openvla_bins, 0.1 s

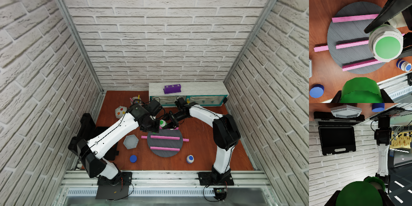R 52 137 788, -90 43 -8, 39 69 -61, 44. L -2 155 724, 27 47 84, 95 0 -30, 44. Camera 879, 0 -63 -78

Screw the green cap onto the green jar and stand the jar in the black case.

128 128 128 128 128 128 114 131 118 129 131 135 132 96
